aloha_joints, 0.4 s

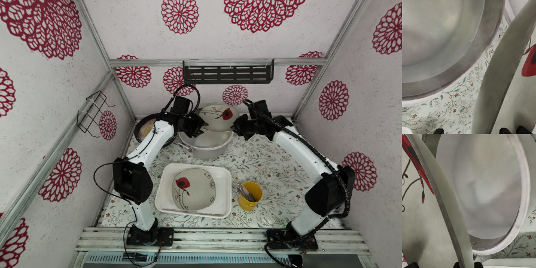R joints 24 100 97 -44 -12 76, 415 -70 263, 55 48 -68, -48 -49 -73, 7. L joints -19 104 101 -46 26 -69, 423 74 256, 41 -62 -67, 44 -51 74, 40. Camera -122 61 857, 64 3 -76, 2 -100 -2
[-0.329, 1.821, 1.762, -0.800, 0.460, -1.199, 0.42, 0.424, 1.738, 1.686, -0.760, -0.218, 1.333, 0.07]

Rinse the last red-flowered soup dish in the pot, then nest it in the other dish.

[-0.330, 1.821, 1.766, -0.794, 0.456, -1.206, 0.42, 0.424, 1.737, 1.686, -0.758, -0.218, 1.332, 0.00]
